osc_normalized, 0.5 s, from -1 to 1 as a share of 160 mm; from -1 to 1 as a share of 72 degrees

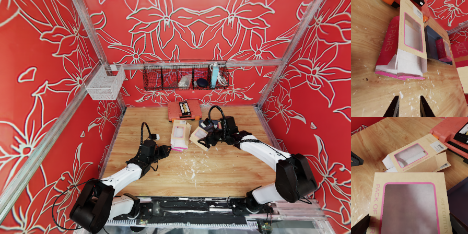R 336 -96 157, 42 68 -60, 78 -60 -14, 90. L 296 116 109, 63 -58 -52, -11 -73 68, 26. Camera -135 55 868, 67 1 -74, -3 -100 -4

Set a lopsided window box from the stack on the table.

[0.603, -0.290, -0.207, -0.111, 0.096, -0.540, -0.85, 0.044, -0.041, -0.095, 0.053, -0.073, 0.054, 0.42]
